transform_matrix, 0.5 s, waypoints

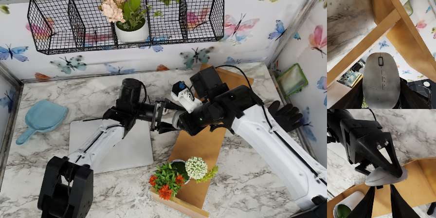R 413 -102 165, 25 34 -91, 53 -83 -17, 34. L 440 -89 141, -27 -95 -11, 69 -28 66, 63. Camera 151 1 767, 47 -6 -88, -12 -99 0
right matrix: 0.811 0.530 0.247 0.413 0.440 -0.831 0.341 -0.102 0.386 -0.168 -0.907 0.165; gripper: 0.034
left matrix: 0.666 0.694 -0.274 0.440 -0.102 -0.279 -0.955 -0.089 -0.739 0.664 -0.115 0.141; gripper: 0.063

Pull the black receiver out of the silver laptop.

right matrix: 0.798 0.543 0.262 0.391 0.440 -0.821 0.363 -0.115 0.412 -0.174 -0.894 0.174
left matrix: 0.677 0.687 -0.263 0.443 -0.098 -0.271 -0.958 -0.088 -0.729 0.674 -0.116 0.142; gripper: 0.050
